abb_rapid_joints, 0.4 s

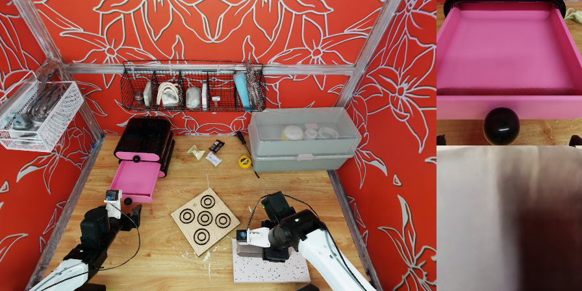R joints 25 61 48 -66 -7 -63, 166 -208 123, 12 19 -98, 99 -5 11, 65. L joints -5 55 11 17 -2 -1, 301 282 104, 89 -5 -46, -6 -100 0, 92. Camera -74 -65 877, 66 2 -75, 2 -100 -1
T_ROB_R: MoveAbsJ [24.9,61.1,47.7,-65.6,-6.9,-63.1], vmax, fine, tool0;
T_ROB_R: g_MoveTo 64.6;
T_ROB_L: MoveAbsJ [-5.0,55.3,10.7,17.2,-1.8,-0.9], vmax, fine, tool0;
T_ROB_L: g_MoveTo 91.9;

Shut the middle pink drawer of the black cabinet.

T_ROB_R: MoveAbsJ [21.2,63.6,43.2,-66.3,-11.6,-70.5], vmax, fine, tool0;
T_ROB_R: g_MoveTo 23.7;
T_ROB_L: g_MoveTo 92.1;
